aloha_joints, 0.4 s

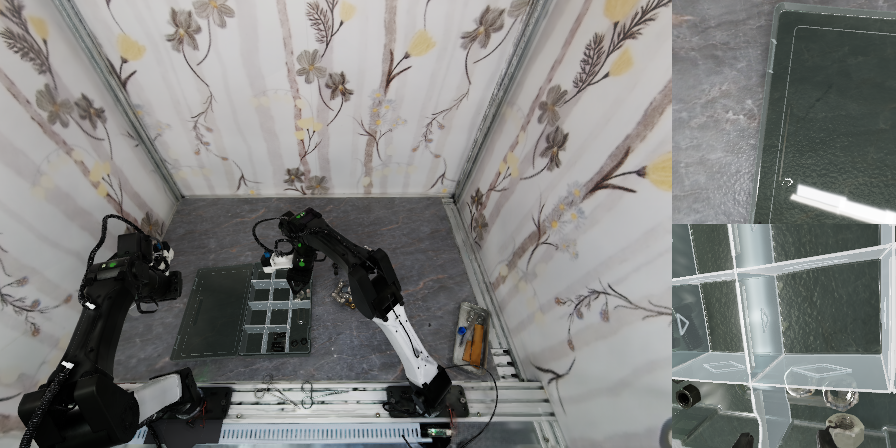R joints 41 137 127 -85 -23 -42, 287 45 91, -32 24 -92, 93 -8 -35, 28. L joints 16 67 59 -64 3 5, 238 365 162, 32 5 -95, 16 -99 0, 20. Camera -130 -74 887, 64 0 -77, -1 -100 0
[0.283, 1.166, 1.034, -1.109, 0.054, 0.082, 0.22, 0.724, 2.385, 2.222, -1.483, -0.409, -0.741, 0.30]

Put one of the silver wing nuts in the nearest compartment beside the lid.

[0.283, 1.166, 1.034, -1.109, 0.054, 0.082, 0.21, 0.643, 2.302, 2.189, -1.566, -0.327, -0.507, 0.29]
